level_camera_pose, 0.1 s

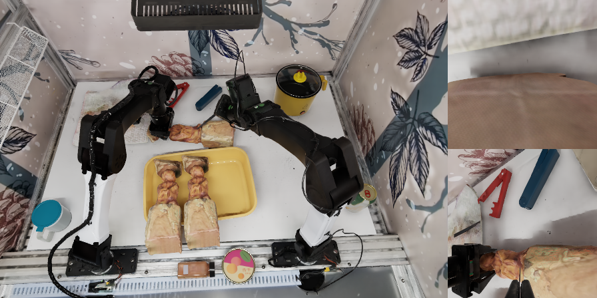R -5 709 562, -44 67 60, 80 60 -9, 1. L -213 853 572, 1 100 7, 10 -8 99, 52. Camera 883, 1 86 50, 100 -1 0
R499677390456567560580560491001 L447713393501600507510492599052

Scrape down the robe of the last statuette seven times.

R498672389459570559581557488000 L447713393501600508510492599011
